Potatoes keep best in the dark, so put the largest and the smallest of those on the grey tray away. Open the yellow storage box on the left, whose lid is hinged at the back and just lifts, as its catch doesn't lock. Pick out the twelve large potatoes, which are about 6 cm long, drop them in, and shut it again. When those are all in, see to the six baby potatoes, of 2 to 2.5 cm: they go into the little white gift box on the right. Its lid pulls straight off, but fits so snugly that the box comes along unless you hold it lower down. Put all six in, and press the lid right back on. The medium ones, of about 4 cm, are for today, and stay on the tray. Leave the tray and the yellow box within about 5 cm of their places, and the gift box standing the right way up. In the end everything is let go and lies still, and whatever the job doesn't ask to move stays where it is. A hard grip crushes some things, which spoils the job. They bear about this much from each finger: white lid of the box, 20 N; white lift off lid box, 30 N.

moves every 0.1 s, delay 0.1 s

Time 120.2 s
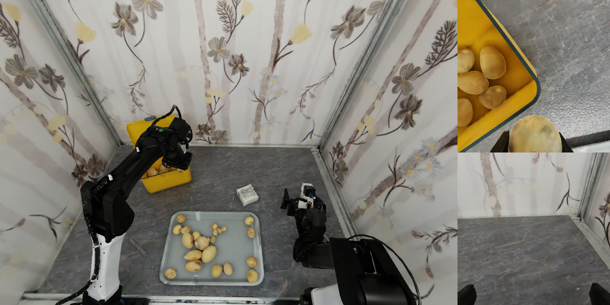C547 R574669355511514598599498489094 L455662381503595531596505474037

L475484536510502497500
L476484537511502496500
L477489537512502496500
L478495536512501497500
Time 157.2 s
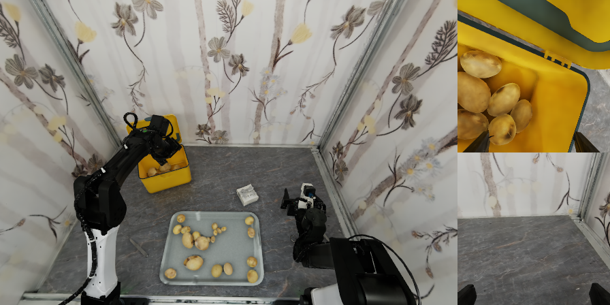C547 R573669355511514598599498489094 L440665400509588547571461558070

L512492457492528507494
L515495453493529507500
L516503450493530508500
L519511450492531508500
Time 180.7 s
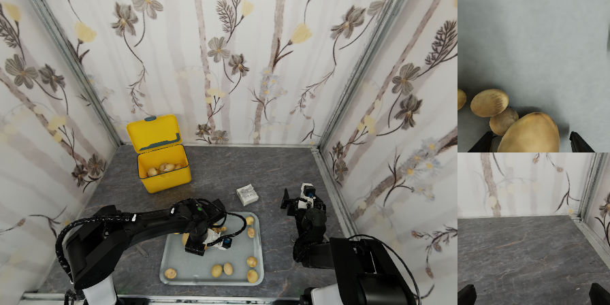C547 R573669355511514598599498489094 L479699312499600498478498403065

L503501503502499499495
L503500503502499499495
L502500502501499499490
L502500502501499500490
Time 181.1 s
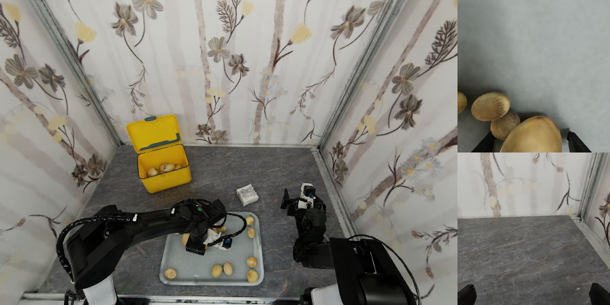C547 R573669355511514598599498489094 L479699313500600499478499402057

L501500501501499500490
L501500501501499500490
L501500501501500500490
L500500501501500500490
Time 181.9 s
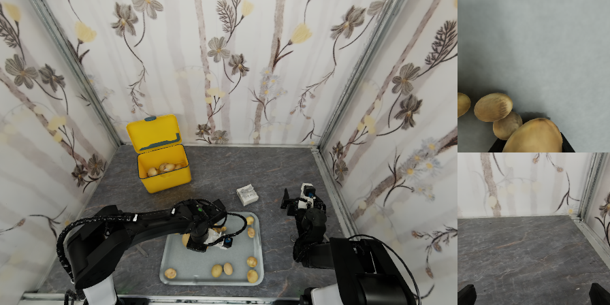C547 R573669355511514598599498489094 L480699313500600500479500402040

L499500501500500500495
L500500500500500500505
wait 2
L500486501
L500472500
L497452504502492498500
L496433509505485495500
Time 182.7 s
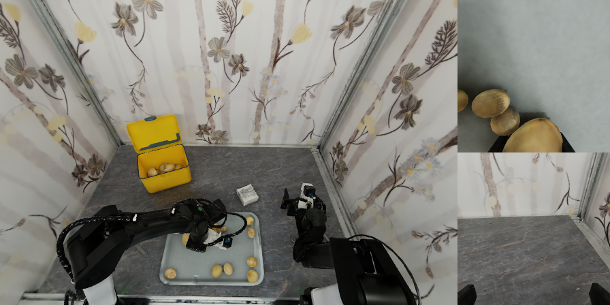C547 R573669355511514598599498489094 L479697313499600498479498402040

L489431518507480493500
L481437524507478494500
L474455528505479495500
L472467528504481497500
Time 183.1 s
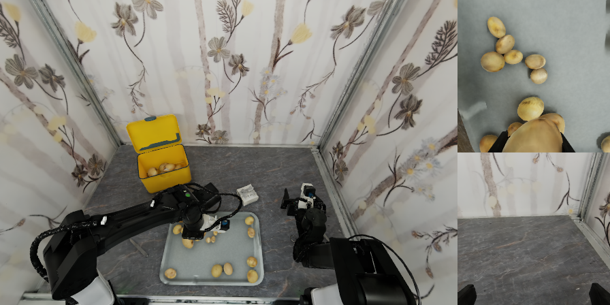C547 R573669355511514598599498489094 L477680319505600505497505400040

L473472529504483496500
L476472531506484495500
L478470533507484493500
L478469534508484493500
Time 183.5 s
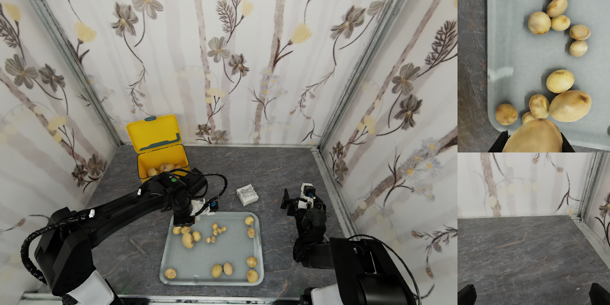C547 R573669355511514598599498489094 L466676330504600508519507402040

L479469535509484493500
L479469535509485493500
L479469535508485493500
L479470536508485493500
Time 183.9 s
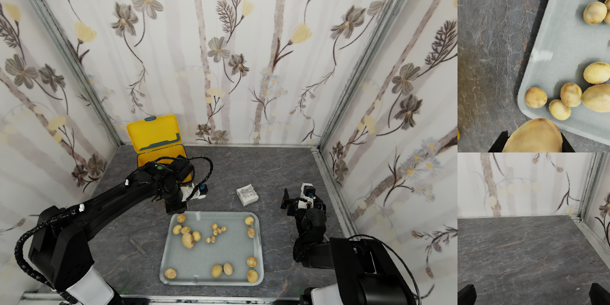C547 R573669355511514598599498489094 L457671341506599514535511407040

L480472535508485493500
L480476534506485493500
L481480534505485493500
L480480535505485493500
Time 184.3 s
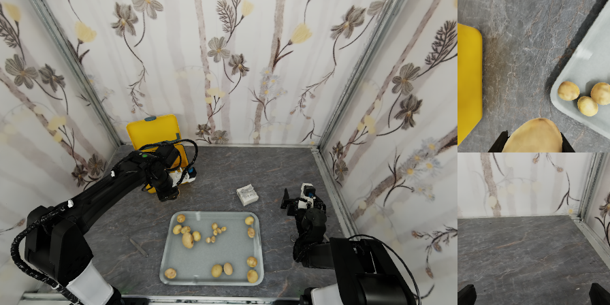C547 R573669355511514598599498489094 L449665352507597521551515415040

L480480535506485493500
L480479535506484493500
L480480536506484493500
L479482536506484493500
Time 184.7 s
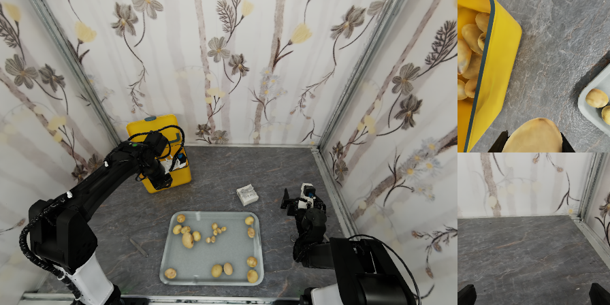C547 R573669355511514598599498489094 L442662361507596526563516424040

L479484536506484493500
L478486536506484493500
L478487537507484493500
L478488538507484493500
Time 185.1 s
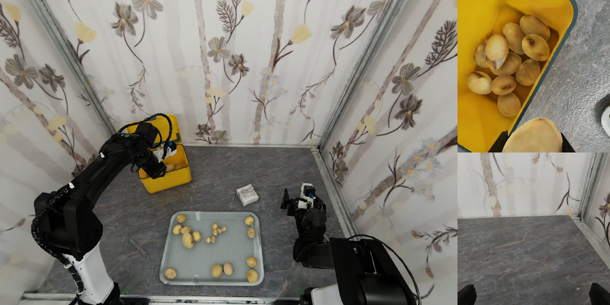C547 R573669355511514598599498489094 L433660372506595531576516437040

L478490539508484493500
L478490541508484493500
L479496539508484494500
L480501539509485494500
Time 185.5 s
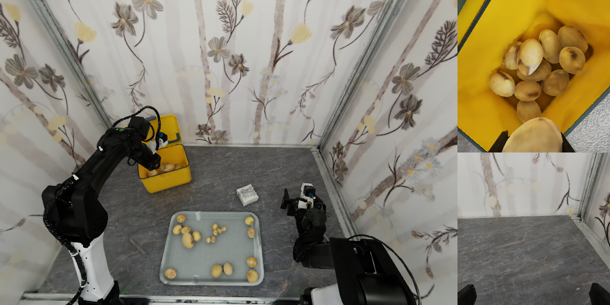C547 R573669355511514598599498489094 L425661383504594534586514451040

L487500528508489495500
L491503525508490495500
L494503523509490496500
L495506522509490496500
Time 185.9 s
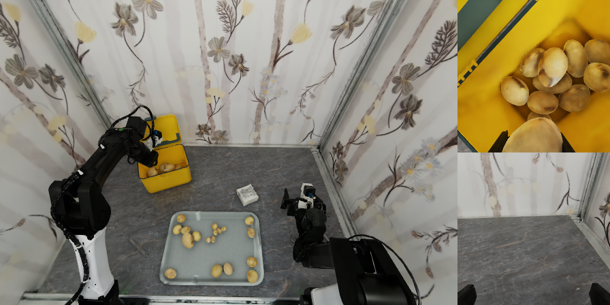C547 R573669355511514598599498489094 L420665389503593537592512462040

L495509518507492497500
L495508515506493497500
L496506514507493498500
L497505513506494498500
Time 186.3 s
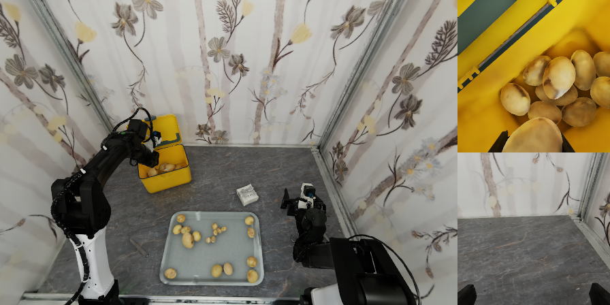C547 R573669355511514598599498489094 L420670392503592540594511469040

L497503512506494499500
L497500513507495499500
L497501511507495499500
L498501510506495499500
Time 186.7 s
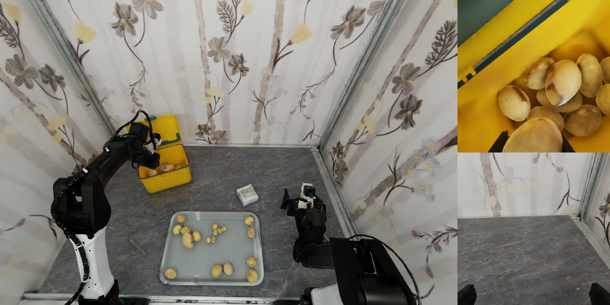C547 R573669355511514598599498489094 L419674392502591541596510473040

L498496511506496499514
L498491512507497500512
L498490510506498500507
L499492508505499500500
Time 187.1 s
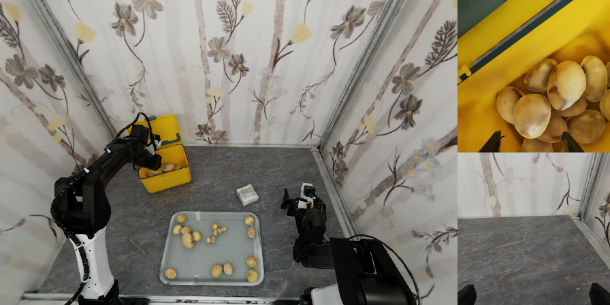C547 R573669355511514598599498489094 L419675393501591542597509476052

L499492507504499500500
L499492506504499500500
L499493505503499500500
L499494504
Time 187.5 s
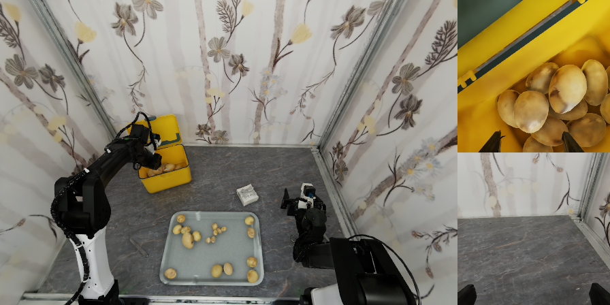C547 R573669355511514598599498489094 L419675394501590544597510477052

L499495503
L499495502
L499495502
L500495501
L500495501
L499496501
L500496501
L500496501
L500496501
L500496501
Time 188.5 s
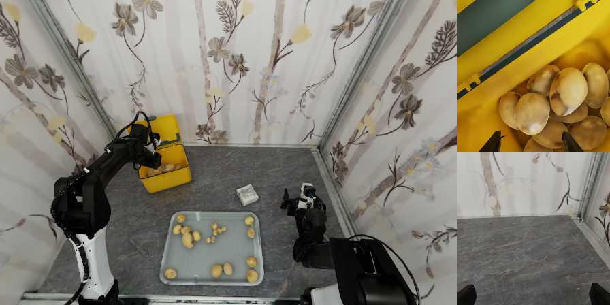C547 R573669355511514598599498489094 L419674395501589545597510478052

L500498500
hold
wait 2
L502486495498497499500
L504473491496494499500
